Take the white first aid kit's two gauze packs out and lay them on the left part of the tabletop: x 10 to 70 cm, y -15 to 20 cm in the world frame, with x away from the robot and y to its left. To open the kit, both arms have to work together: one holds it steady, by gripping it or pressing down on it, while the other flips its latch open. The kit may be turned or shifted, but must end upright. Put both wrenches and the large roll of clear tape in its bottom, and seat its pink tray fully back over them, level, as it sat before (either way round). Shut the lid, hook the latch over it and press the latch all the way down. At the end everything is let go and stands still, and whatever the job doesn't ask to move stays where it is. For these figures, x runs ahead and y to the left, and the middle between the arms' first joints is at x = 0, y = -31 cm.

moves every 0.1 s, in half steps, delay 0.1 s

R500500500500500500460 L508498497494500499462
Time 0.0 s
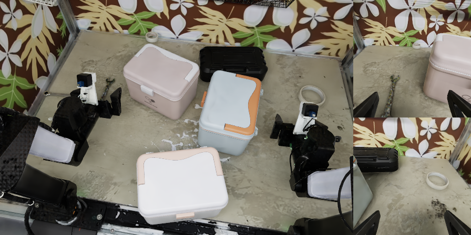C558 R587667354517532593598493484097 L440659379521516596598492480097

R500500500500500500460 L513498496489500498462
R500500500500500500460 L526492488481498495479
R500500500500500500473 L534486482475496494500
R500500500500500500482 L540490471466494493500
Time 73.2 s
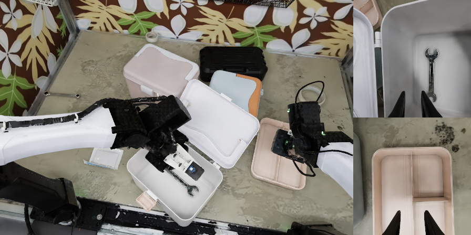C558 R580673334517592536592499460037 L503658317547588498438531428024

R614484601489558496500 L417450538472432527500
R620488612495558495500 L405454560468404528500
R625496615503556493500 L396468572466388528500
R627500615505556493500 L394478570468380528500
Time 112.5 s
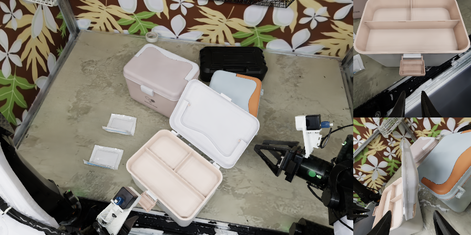C558 R547640317423526558560563550064 L471656283548568555576501435024

hold
R483504509495494493500
R464506518491484485500
R451508533490482477500
R455502546497486472500
R467492546501502471500
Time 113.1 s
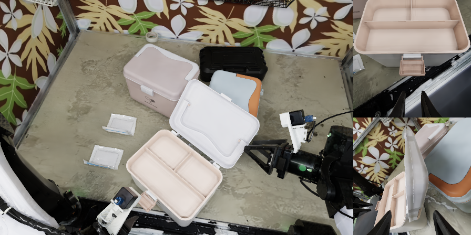C558 R539643318418535545556563553064 L471656283548568555576501435024

R477484542502514473500
R482474525508520472500
R486464512517522471500
R487456496537516464500
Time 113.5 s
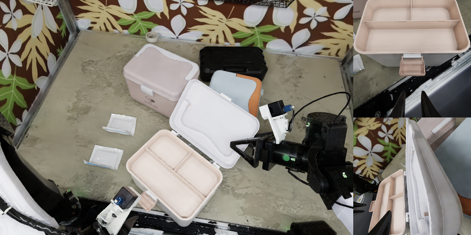C558 R533642320424545546565554554064 L471656283548568555576501435024

R487452484549506455500
R484454474559498450500
R485460470562492443500
R485466470565490442500
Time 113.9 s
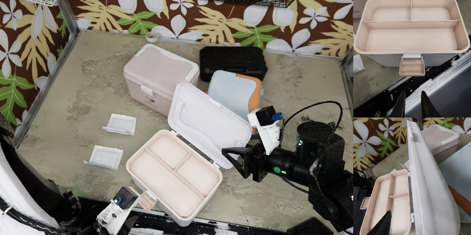C558 R527636313429547553568525569064 L471656283548568555576501435024

R488472474565490441500
R486480478567490440500
R485482482569490440500
R482488487571492442500
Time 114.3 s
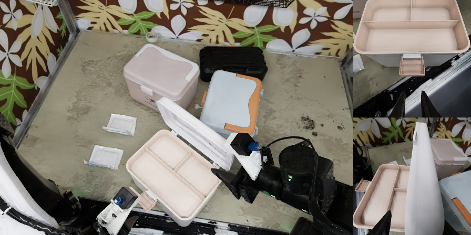C558 R520635303432549555555485582064 L471656283548568555576501435024

R478496489572494443500
R477502494572498445500
R475506494575500449500
R482512499573506453500
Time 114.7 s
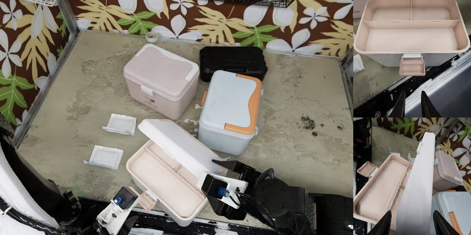C558 R513638296437549561534446577064 L471656283548568555576501435024

R486512500572510458500
R495502507566518469500
R500494510560524480500
R507502517541524489500
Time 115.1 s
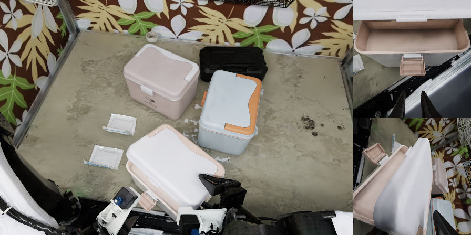C558 R509645293446543572514420558064 L471656283548568555576501435024

R513514520523522494500
R522502513512516502500
R528492499509510507500
R535484488510504509500
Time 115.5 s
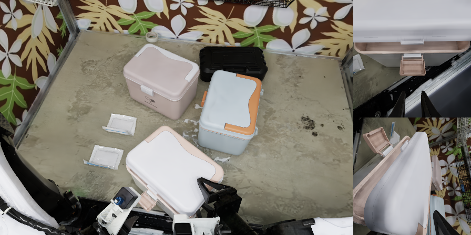C558 R510649293450540577512415552064 L471656283548568555576501435024

R541482481509498507500
R547482480511494504500
R549482480512490502500
R543472489512498500500
